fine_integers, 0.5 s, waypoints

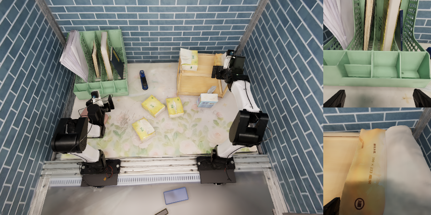R 457 -368 240, 79 -6 -60, -8 -100 0, 92. L 368 324 118, 97 10 -21, 11 -99 2, 93. Camera -197 8 966, 50 -3 -86, -4 -100 2
45677,-36751,23985,27773,-1047,13809,9239,36827,32374,11772,-23945,-1469,-19403,9280

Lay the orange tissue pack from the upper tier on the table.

45876,-37181,24306,27551,-1508,13909,9277,36828,32378,11790,-23938,-1471,-19412,9280
